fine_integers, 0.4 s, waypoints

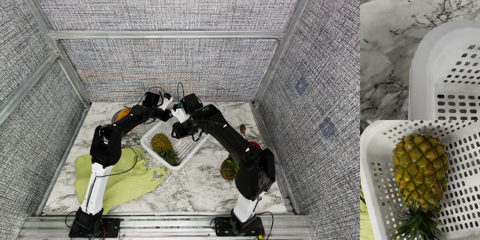R 340 -45 207, 22 50 -84, 49 -80 -34, 42. L 554 -3 99, 47 -59 -66, -63 -75 21, 18. Camera -125 -58 868, 64 0 -77, -1 -100 0
34017,-4493,20736,-25740,-6152,-4711,4220,55415,-307,9911,23943,-7521,9349,1834

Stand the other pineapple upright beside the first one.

32479,-4178,17487,-25796,-6211,-4638,4156,55349,-274,9913,24063,-7442,9220,1456
